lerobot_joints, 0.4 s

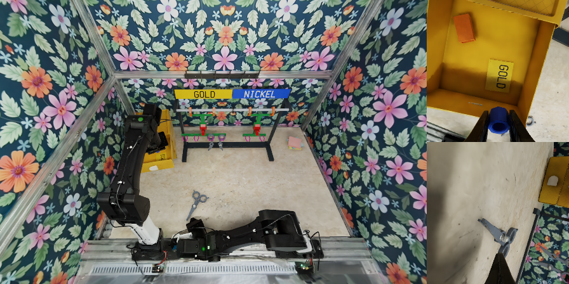R joints 93 120 73 -14 50 -37, 110 154 50, 75 35 -57, 50 26 82, 0. L joints -4 96 111 -87 -7 -26, 347 308 272, 30 12 -94, 40 -91 1, 21. Camera -117 68 886, 63 -1 -77, -1 -100 0
{"right_j1.pos": 92.8, "right_j2.pos": 120.1, "right_j3.pos": 73.3, "right_j4.pos": -14.1, "right_j5.pos": 50.5, "right_j6.pos": -37.4, "right_grip.pos": 0, "left_j1.pos": -3.5, "left_j2.pos": 96.3, "left_j3.pos": 111.3, "left_j4.pos": -87.0, "left_j5.pos": -7.5, "left_j6.pos": -26.0, "left_grip.pos": 23}

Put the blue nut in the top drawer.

{"right_j1.pos": 92.8, "right_j2.pos": 120.1, "right_j3.pos": 73.3, "right_j4.pos": -14.1, "right_j5.pos": 50.5, "right_j6.pos": -37.4, "right_grip.pos": 0, "left_j1.pos": 1.5, "left_j2.pos": 107.0, "left_j3.pos": 117.0, "left_j4.pos": -76.2, "left_j5.pos": -3.5, "left_j6.pos": -10.4, "left_grip.pos": 12}
